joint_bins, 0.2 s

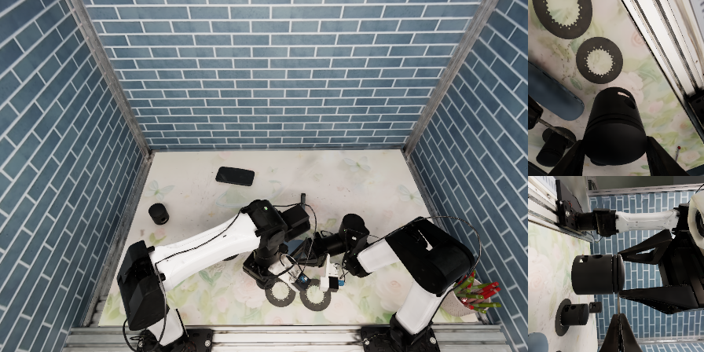R joints 30 102 26 75 -79 -91, 177 -15 158, -31 95 0, 1 1 100, 2. L joints -60 94 86 -82 1 66, 143 56 174, -1 0 -100, -81 59 1, 56. Camera -130 62 889, 64 0 -77, -1 -100 0

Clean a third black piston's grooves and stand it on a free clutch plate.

128 128 128 128 127 128 0 128 128 128 128 128 64 42
